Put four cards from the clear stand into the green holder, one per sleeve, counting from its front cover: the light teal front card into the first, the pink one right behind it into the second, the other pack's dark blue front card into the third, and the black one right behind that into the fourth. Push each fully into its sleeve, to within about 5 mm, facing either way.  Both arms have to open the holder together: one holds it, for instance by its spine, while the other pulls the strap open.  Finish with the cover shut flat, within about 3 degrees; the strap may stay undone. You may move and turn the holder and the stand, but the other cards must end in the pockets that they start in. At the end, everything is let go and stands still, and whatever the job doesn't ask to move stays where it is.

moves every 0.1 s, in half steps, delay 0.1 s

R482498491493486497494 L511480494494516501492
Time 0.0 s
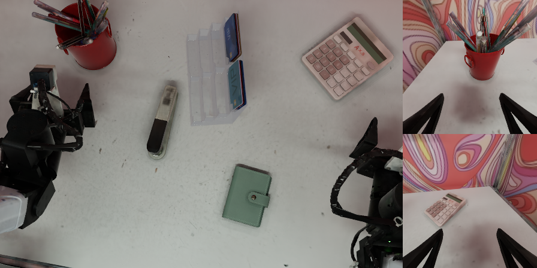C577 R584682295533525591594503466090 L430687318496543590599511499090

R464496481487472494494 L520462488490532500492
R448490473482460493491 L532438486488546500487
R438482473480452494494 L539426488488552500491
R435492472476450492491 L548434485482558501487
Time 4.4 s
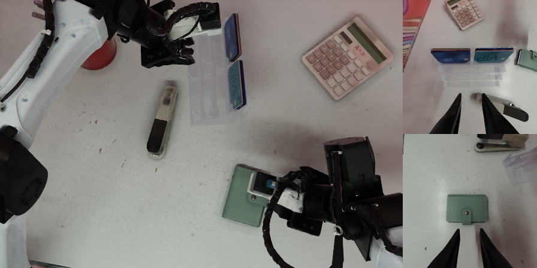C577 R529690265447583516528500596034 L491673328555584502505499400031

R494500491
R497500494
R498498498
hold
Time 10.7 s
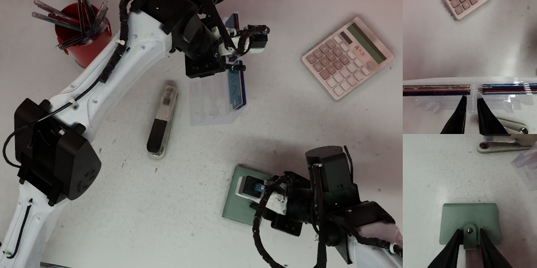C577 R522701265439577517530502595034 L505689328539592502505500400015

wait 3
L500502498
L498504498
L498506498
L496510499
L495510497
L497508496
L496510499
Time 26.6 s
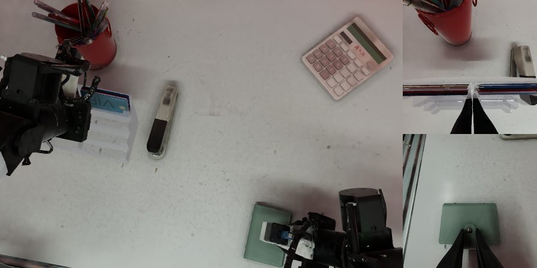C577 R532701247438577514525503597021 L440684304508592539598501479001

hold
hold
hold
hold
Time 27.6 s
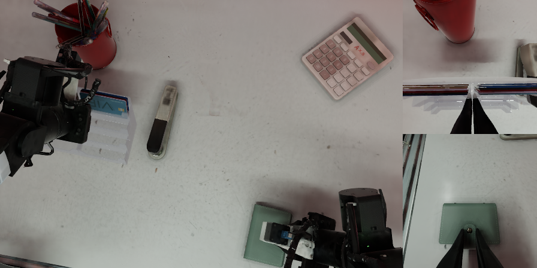C577 R532701247438577514525503597021 L439687304506592539598502480001

L502520502
L502520502
L502516500
L500500500
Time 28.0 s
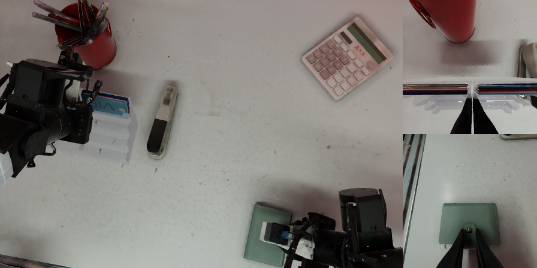C577 R532701247438577514525503597021 L439688304507591540598502480001

L500500500500500500499
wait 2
L500500500500500500514
L500500500500500500508
L500502498500500500511
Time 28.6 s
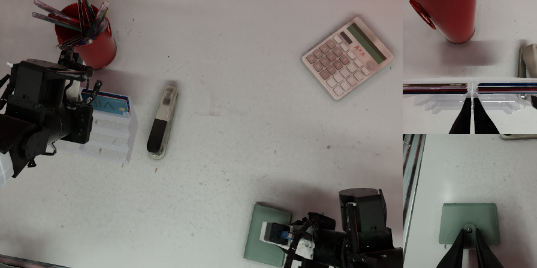C577 R532701247438577514525503597021 L439688305507591540598502480007

hold
hold
L499502496
L499502496
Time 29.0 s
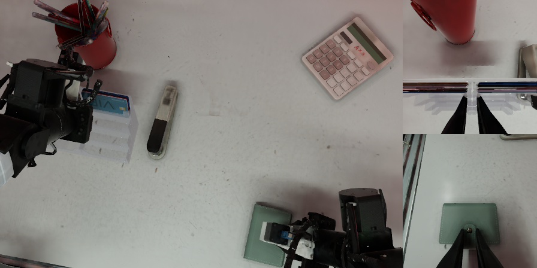C577 R532701247438577514525503597021 L439688305507591540598502480014

L499502496
L499502496
L499502496
L499502496
hold
L498482488
L498460478
L501438465
L506422456
L522410443
L535406430494500499500
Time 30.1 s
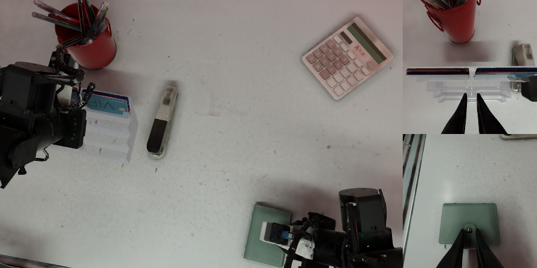C577 R532701247438577514525503597021 L439680301507590542598502480014

L548428420489498494500
L549454417485494487500
L542480425481492487500
L548496430480490481500
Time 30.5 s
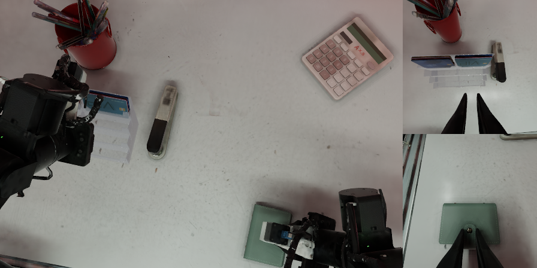C577 R532701247438577514525503597021 L449669290513590541597496478014

L558502432479490476500
L566504432480490471500
L570512427479490467495
L571516425477490468495
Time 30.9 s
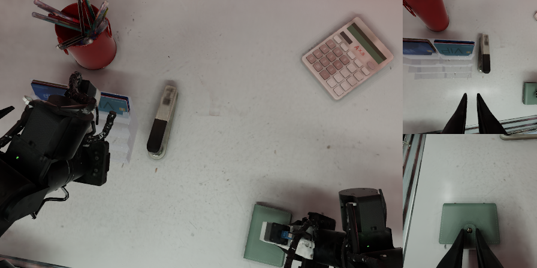C577 R532701247438577514525503597021 L457669282520591536597486481013

L574512431479490465500
L580506438481490463500
L580504440483490463500
L580504442483490463500
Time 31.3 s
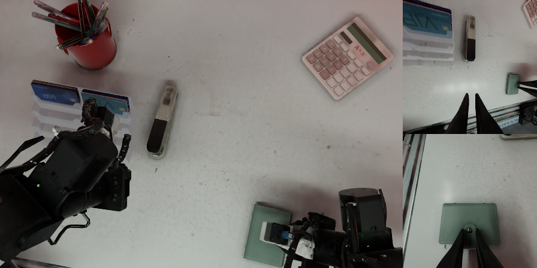C577 R532701247438577514525503597021 L468672271533590528594469487009

L582504441483490463500
L582502441482490461500
L583500443484490460500
L585498443484490460500
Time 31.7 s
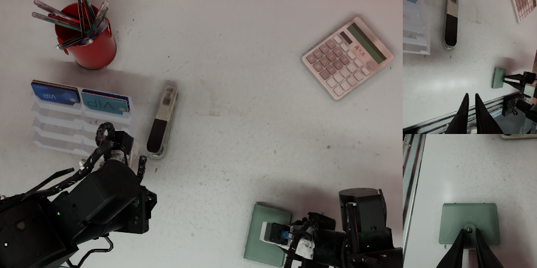C577 R532701247438577514525503597021 L477675262544587523590456492009

L587496444484490458500
L587494446484490458500
L588496448484490460500
L592498448484490460500
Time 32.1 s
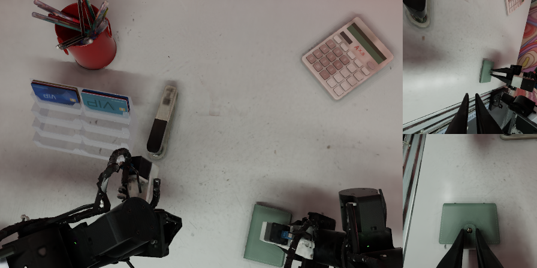C577 R532701247438577514525503597021 L488677252557580519581442498009

L587502455485492464500
L584508461485490466500
L587510467487490466500
L573504478492490471500
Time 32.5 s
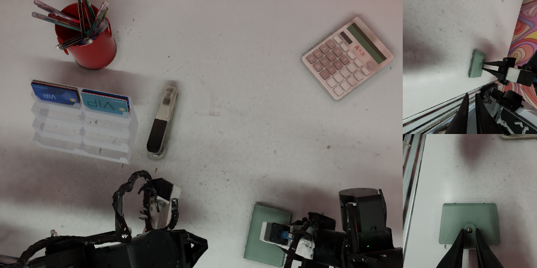C577 R532701247438577514525503597021 L499681244567573514573432505009

L572510484495492473491
L576514491495492474491
L560512493498496480500
L555518498499498484500
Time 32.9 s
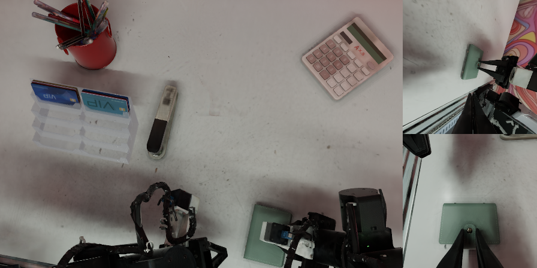C577 R532701247438577514525503597021 L508687241572568513567427510000

L549512503501498485500
L549520503502500487500
L539510501500500490500
L541500500502500487500
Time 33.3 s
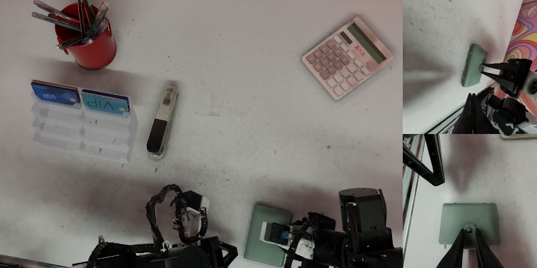C577 R532701247438577514525503597021 L512693242573567514566426511000

L541496500502502487500
L539502501502502491500
L536500499502502491500
L538492499502502489500
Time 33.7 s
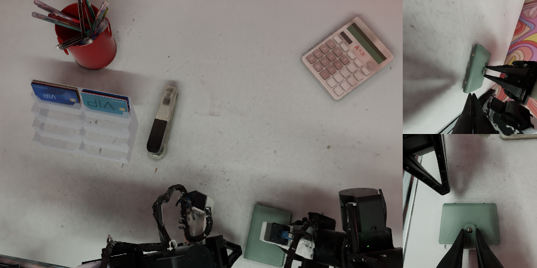C577 R532701247438577514525503597021 L514696242574566514565425512000

L538492499502502489500
L536494499502502491500
L536494499500502492500
L532492498500502492500
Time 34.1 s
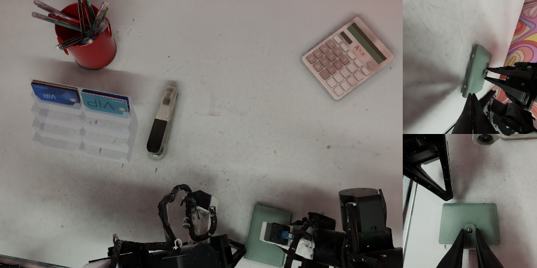C577 R532701247438577514525503597021 L516698242574566514565424511000

L528488497500502492500
L524486497501502494500
L522486498501502494500
L522486496501502494500
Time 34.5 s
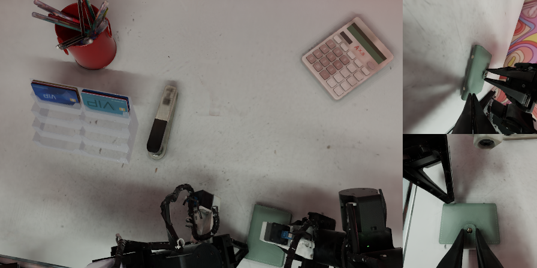C577 R532701247438577514525503597021 L517698243575565514564424511000

L522488496501502494500
L518490497
L511494496
L506498497
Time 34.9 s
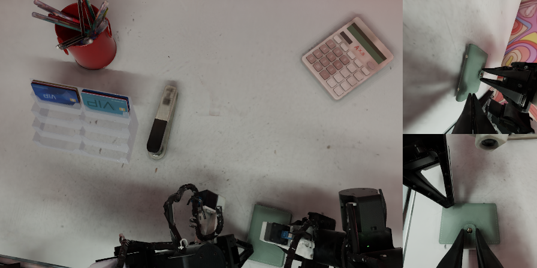C577 R532701247438577514525503597021 L519697242576563514562423511000

L504498497
hold
hold
hold
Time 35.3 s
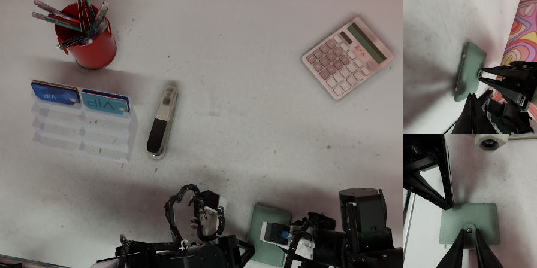C577 R532701247438577514525503597021 L520697242577563514562422511000

hold
L506504499
L512504500
L516506501
L518504501
L516504501
L516504501
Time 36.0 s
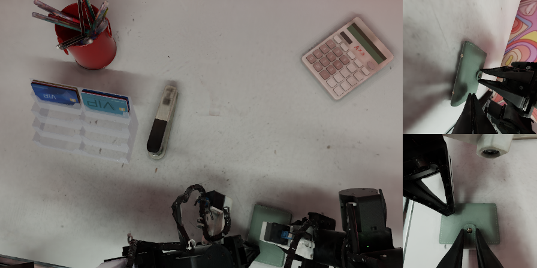C577 R532701247438577514525503597021 L523698242577563514562422511000

L513504502
L507502503
hold
hold
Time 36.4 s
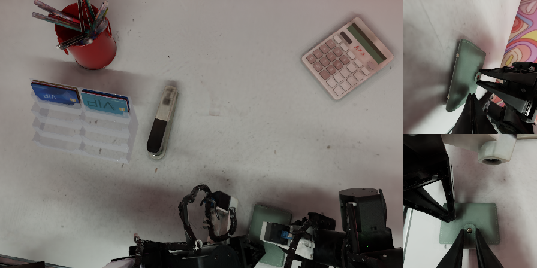C577 R532701247438577514525503597021 L525698242577563513562422511000

hold
L500506502
L500512502
L500516502
L500518502
L502518500
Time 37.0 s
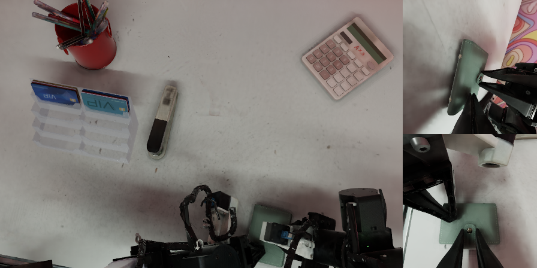C577 R532701247438577514525503597021 L525700242576563513562422511000

L500518500
L498520500
L496524499
R498498498 L494524499
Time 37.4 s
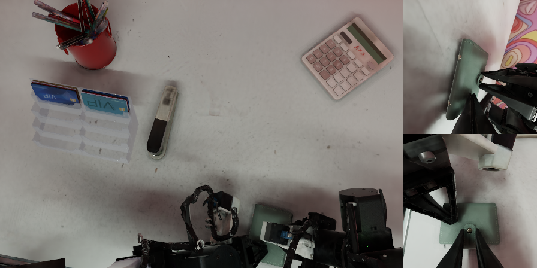C577 R532701247439578514525502597021 L527701242578561514560420510000

R496498499 L489524498499500506500
R496496499 L500500500500500500500
R496498499
hold
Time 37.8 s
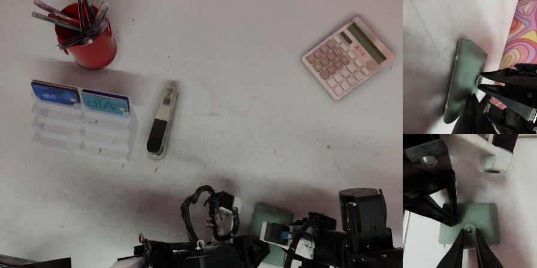C577 R532701247439578514525502597021 L527701242579560514559420510000

hold
L500508500
L500514500
L500514500
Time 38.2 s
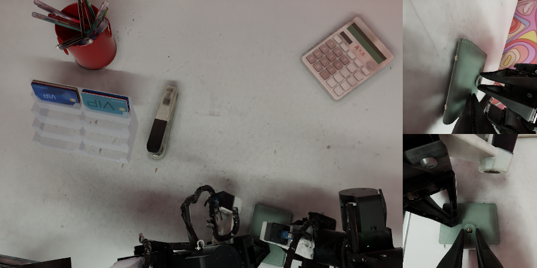C577 R532701247439578514525502597021 L527700242579559514558419510000

L498514498
R500492500 L496514499
R502486500 L494514499
R502486500 L494514499
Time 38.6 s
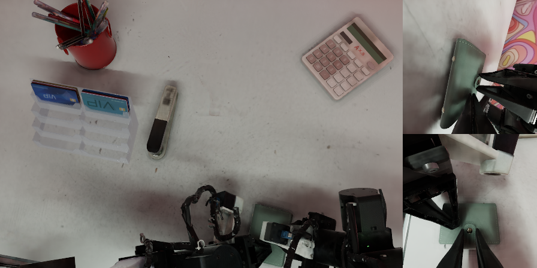C577 R532701247438578514525503597021 L528700242580558514557419510000

R500480500 L494516499
R500476500 L492518500
R500476502 L490518500499500506500
R498478502 L488520500500500508500
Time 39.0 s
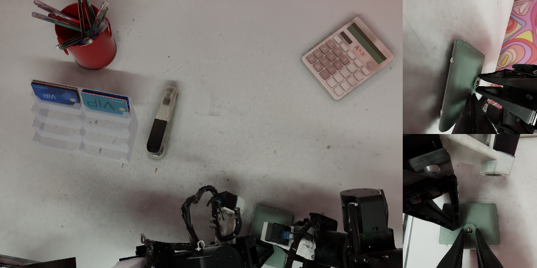C577 R533700246439578514526503597021 L529699242581557514556418510000

R496482503 L485522499500500508500
R496484501 L485524499498500511500
R498488502 L485520499500500508500
R498488502 L485520499500500508500
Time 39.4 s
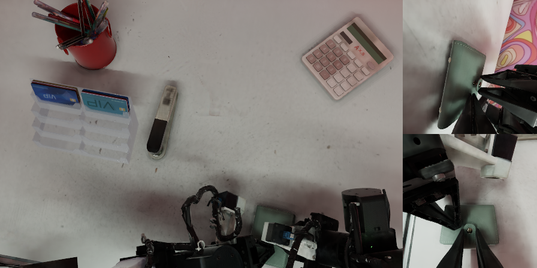C577 R533698246439578514525503597020 L529699242581556514555417510000

R498490502 L485520499500500508500
R498492502 L485520499500500508500
R498494500 L485520499500500508500
R498496500 L485522499498500511500
